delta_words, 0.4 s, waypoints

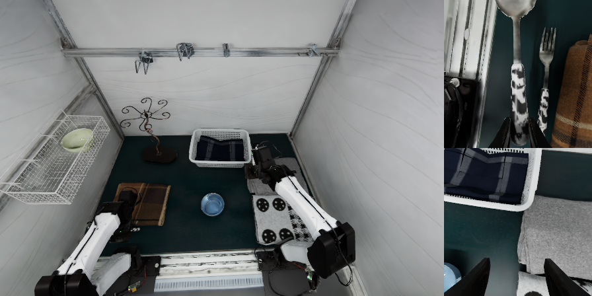R 155 695 479, -9 76 65, 99 0 14, 63. L -420 827 221, -39 92 -8, -21 0 98, 16. Camera 899, 1 76 65, 100 -1 0

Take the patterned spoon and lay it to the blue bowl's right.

R right 0 tipaway 0 open 1 L right 4 up 11 away 43 tipaway 19 cw 14 tipright 1 close 16
